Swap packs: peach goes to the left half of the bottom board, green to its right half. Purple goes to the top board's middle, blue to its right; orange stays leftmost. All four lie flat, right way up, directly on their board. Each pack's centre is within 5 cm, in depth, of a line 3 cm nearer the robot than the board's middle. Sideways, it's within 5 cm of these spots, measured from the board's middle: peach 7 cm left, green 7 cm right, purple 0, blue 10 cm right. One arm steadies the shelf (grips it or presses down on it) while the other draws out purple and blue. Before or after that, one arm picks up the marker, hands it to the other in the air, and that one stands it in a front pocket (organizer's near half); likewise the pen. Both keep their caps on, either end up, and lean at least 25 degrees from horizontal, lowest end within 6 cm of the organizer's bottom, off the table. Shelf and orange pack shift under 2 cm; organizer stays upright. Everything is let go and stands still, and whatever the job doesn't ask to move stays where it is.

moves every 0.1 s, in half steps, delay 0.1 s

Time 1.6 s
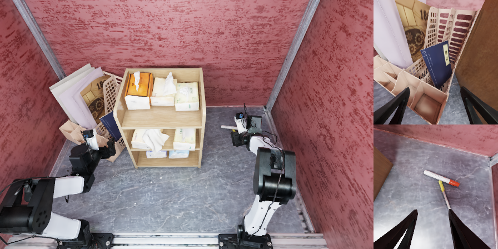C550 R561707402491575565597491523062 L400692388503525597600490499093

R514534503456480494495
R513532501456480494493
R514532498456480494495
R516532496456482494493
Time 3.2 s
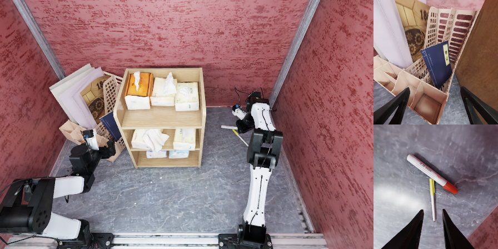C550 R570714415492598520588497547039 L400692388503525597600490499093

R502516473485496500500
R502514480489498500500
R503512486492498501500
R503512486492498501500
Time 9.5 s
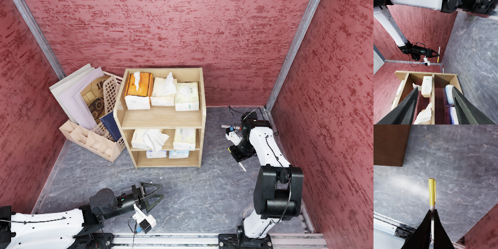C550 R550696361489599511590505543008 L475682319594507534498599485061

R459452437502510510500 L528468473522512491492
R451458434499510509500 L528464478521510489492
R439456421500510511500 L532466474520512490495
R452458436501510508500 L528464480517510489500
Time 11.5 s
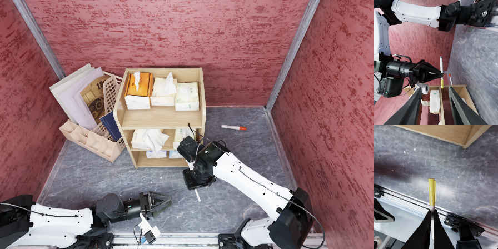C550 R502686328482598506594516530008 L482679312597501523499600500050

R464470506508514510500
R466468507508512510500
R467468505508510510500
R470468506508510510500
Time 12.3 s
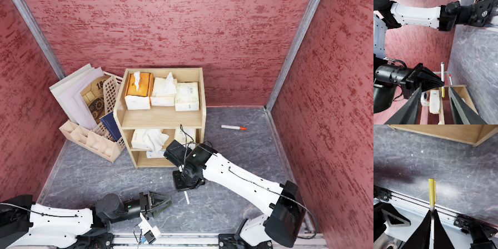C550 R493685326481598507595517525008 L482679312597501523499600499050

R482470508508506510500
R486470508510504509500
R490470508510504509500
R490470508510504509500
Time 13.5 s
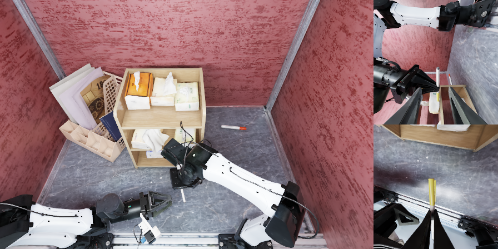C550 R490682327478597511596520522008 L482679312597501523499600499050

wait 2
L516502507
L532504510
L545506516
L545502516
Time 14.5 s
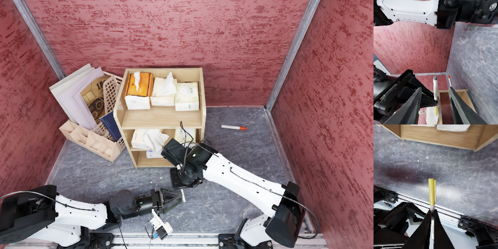C550 R490682327478597511596520522008 L491681315597503523498600499050

L520504507
L518504508
L518502506
L518502506
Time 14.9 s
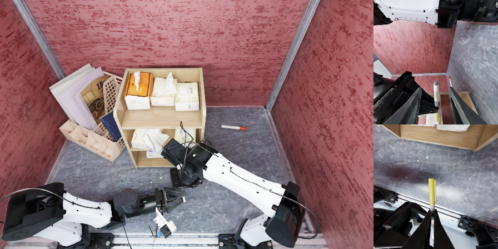C550 R490682327478597511596519522008 L494681316597502523498600499050

L516502507
L509502505
L504500505
L502498504501500497495
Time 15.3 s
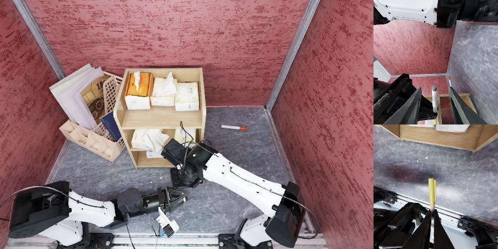C550 R491682327478597512596519522008 L496682316597503523498600498050

L502498504501500497495
L502500504501500497492
L501502502501500497492
L500502500500500500492
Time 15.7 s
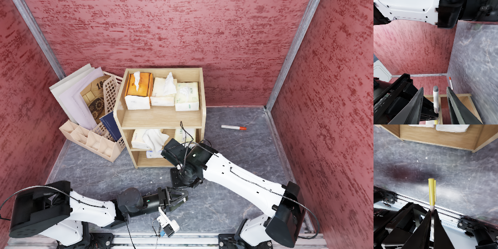C550 R491682327478597512596519522008 L496681316597501523499600499041

L500500500500500500492
L500500500500500500492
L500500500500500500492
L500500500500500500492
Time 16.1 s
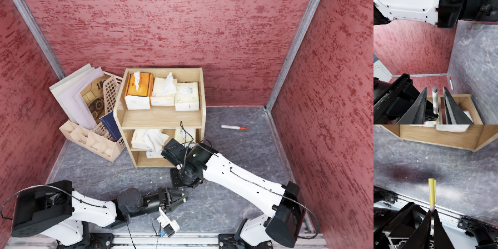C550 R491682327478597512596519522008 L497681316597501523499600499029

L500500500500500500492
L500500500500500500492
L500500500500500500492
L500500500500500500492
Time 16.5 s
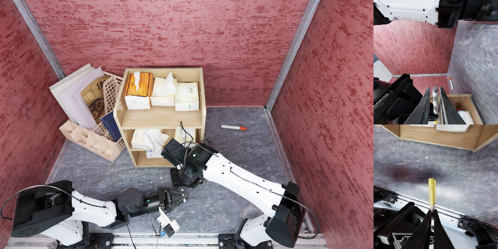C550 R491682327478597512596519522008 L497681316597501523499600499017

L500500500500500500493
L500500500500500500495
L500500500500500500495
L500500500500500500495
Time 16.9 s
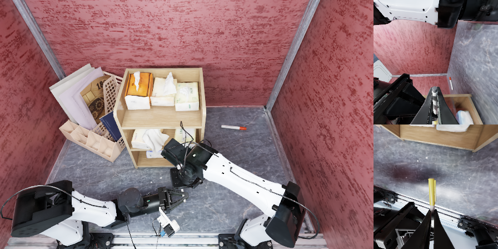C550 R491682327478597512596519522008 L497681316597501523499600499008

L500500500500500500495
L500500500500500500495
L500500500500500500506
hold
hold
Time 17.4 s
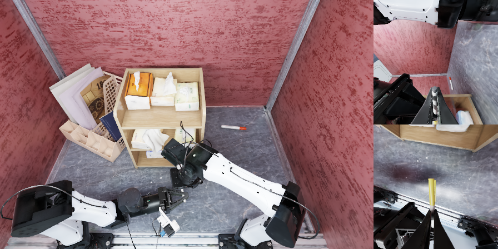C550 R491682327478597512596519522008 L497681316597501523499600499008

hold
R500500500500500500537
R500500500500500500537
R500500500500500500521
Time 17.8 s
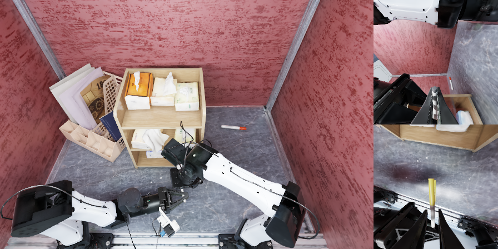C550 R491682327478597512596519522034 L497681316597501523499600499008

hold
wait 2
R508476499506502508500
R518450497511502517500
R546456507513516516500
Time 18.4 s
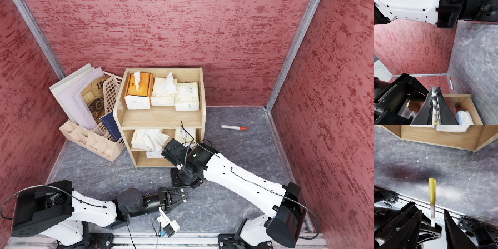C550 R491680327476596513595520522044 L497681316597501523499600499008

R571476516511530511500
R567506520504530500500
R571526525500536494500 L476492510496496500500
R575532530499540492500 L452486520489492500500
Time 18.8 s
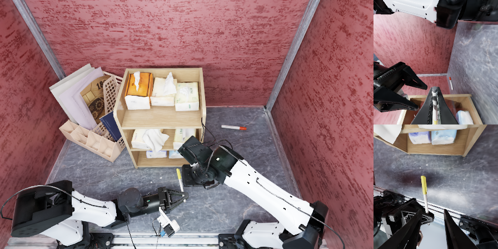C550 R499674328470593521595528514044 L496681317597501523499600499008

R568528528501536493500 L446486520488492498500
R572522529504538494500 L433494521483490501500
R575520530504538494500 L429510521477492507500
R570522527502536495500 L434518519476492510500
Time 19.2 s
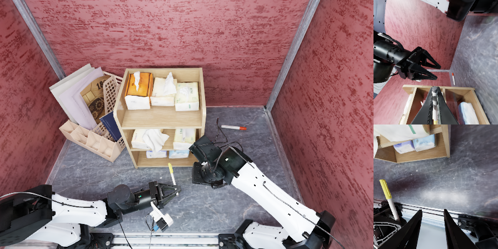C550 R509677331475593526596527496044 L488675321596497529505600496008

R573522530504538494500 L431514522474490506500
R577524529503538492500 L432526524469488509500
R568522528504534494500 L438536523470488510500
R573522535504538494500 L438532528466484506500
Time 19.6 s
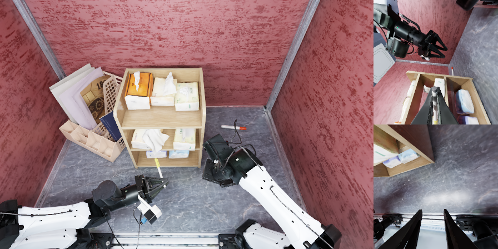C550 R520679334482594530594525478044 L477669326593496537509599489008

R574522539504540494500 L438538532460482503500
R565520536504534494500 L447542528465484504500
R563522543504534494500 L449540530463482500500
R563526554506536493500 L450540531461480499500
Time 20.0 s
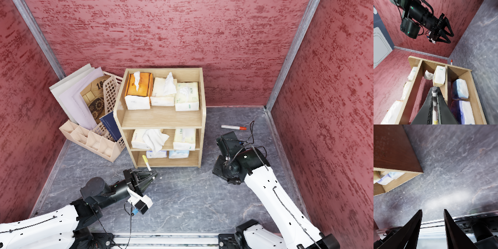C550 R530681338489594533588524460044 L468668332588497548515596478008

R556526553504534494500 L453538528465480499500
R553530565504534494500 L451532529466480497500
R549530573504536494500 L450532531465478495500
R549530577504536494500 L450532536465476495500
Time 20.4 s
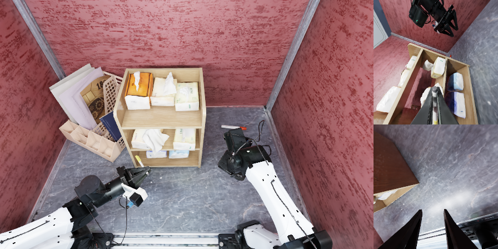C550 R538684345496594535581524446044 L461668337583500556522592468008

R548530584506536493500 L451526533467478494500
R543522593508536494500 L452524531468478491500
R540518602511536495500 L450516531469476489500
R532506582513528495500 L465510521477484492500
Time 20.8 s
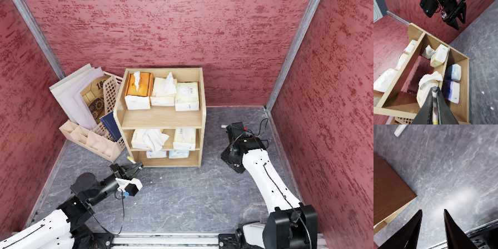C550 R543690356503595532571521433044 L453670343575505566531586459008

R532508582513528495500 L465506521478484489500
R533510586510530494500 L461502525479482487500
R537516601508534494500 L453500528479478485500
R532516578508528492500 L465498519482484488500
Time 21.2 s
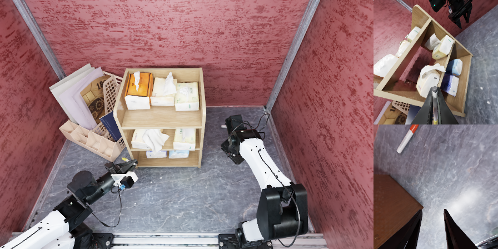C550 R546693367507594534563522425044 L447671347568507573540579454008

R535516574508528492500 L466498516484484487500
R536514578508530492500 L462500518481482486500
R542518595508534492500 L453500524480478482500
R537518574506528493500 L466500516483484485500
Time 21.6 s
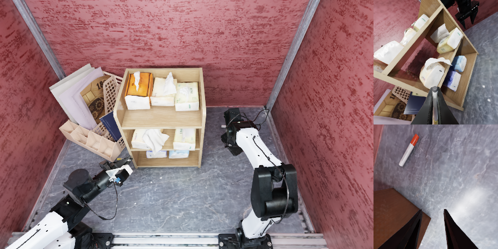C550 R548695379512593534554523419044 L441671350561509579550573453008

R537522569504530494500 L466500516483484485500
R539520573504532494500 L462500518482482483500
R543524588503536492500 L453496524482478482500
R539526562501528491500 L466496516486484486500
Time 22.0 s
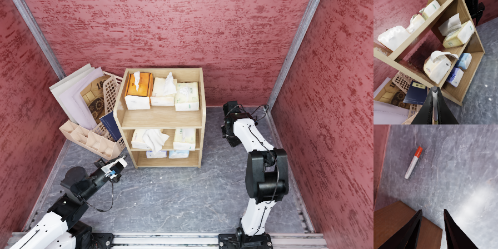C550 R550697391517592535543525413044 L435671354554510584560565453008

R540530555499530492500 L464498517485484485500
R541530559499532492500 L456500520482482483500
R546530574499534492500 L448500526481478480500
R546538570497534493500 L443502534479480476500
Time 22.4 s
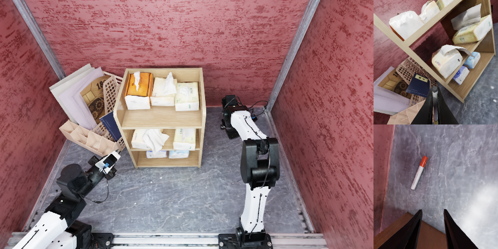C550 R553700403521592534532526409044 L428669357545511589570557457008

R545542557494534492500 L442508543477484475500
R544538549494532492500 L441512546477488475500
R541546546494526492500 L449506549481496475500
R538554540492522492500 L453498550487502475500
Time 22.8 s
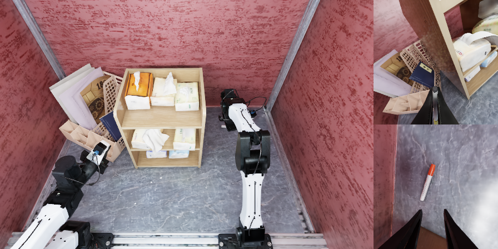C550 R555703416526591533520528406044 L416672365534519592582543461008

R536564541490518491500 L456492555490504476500
R532554526490514491500 L474486537497508482500
R530552516490512491500 L477484538500510485500
R529548507490510491500 L473486544500510485500
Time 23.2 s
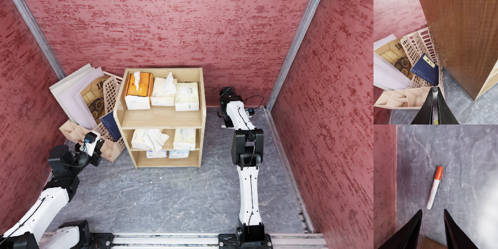C550 R557709424528591531515528405044 L407675374533525591587529460008

R529548518492508492500 L457494559495508483500
R528546510492506492500 L473494539499508487500
R529542497491506493500 L473492539499510487500
R528534489490506491500 L470494543498512486500
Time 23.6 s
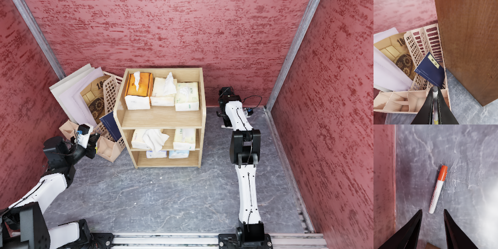C550 R557712427528591531514528405044 L400677383535526590589521459008

R527528491492506492500 L453500560495510483500
R527526491492506492500 L466500542497508486500
R527526493494506492500 L471500540495508487500
R523524493495506493500 L468500543494510485500
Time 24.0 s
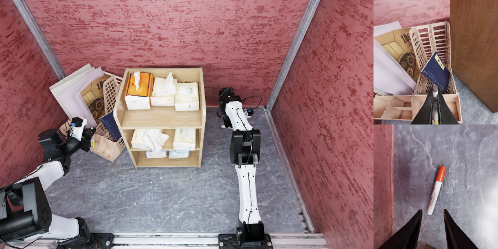C550 R558713427529591529514526405044 L393678392538526589590513458008

R517518495496504495500 L453506558491508482500
R507512497 L462514539489506485500
R501510497 L471534529488508486500
R497504499 L475548528487508484500
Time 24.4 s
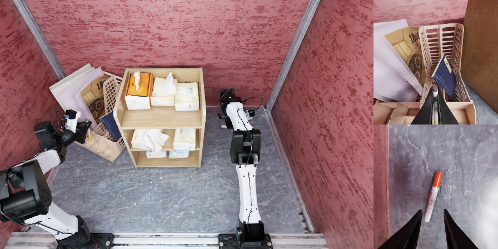C550 R560716426532591527512524404044 L385678401540525588590507457008

L478546524490508487500
L486552508492506490500
L498546496498506494500
L502530495501506497500
